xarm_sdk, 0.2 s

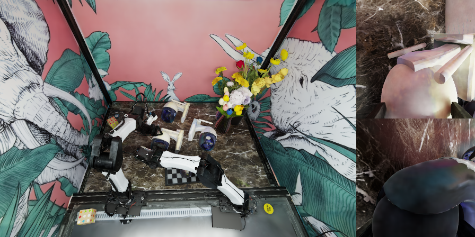R 262 163 79, 70 2 -71, 70 -22 68, 85. L 356 184 125, 20 -59 -78, -27 -80 54, 70. Camera -130 53 920, 62 0 -79, 6 -100 4
right.set_servo_cartesian([261.6, 162.7, 78.7, 136.0, -9.7, 81.9])
right.set_gripper_position(769)
left.set_servo_cartesian([356.0, 184.1, 124.5, 145.4, -18.7, -6.6])
left.set_gripper_position(639)

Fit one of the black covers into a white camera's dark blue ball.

right.set_servo_cartesian([274.0, 154.0, 65.9, 135.1, -8.0, 81.2])
right.set_gripper_position(397)
left.set_servo_cartesian([341.8, 192.4, 101.9, 148.6, -13.4, -6.7])
left.set_gripper_position(637)
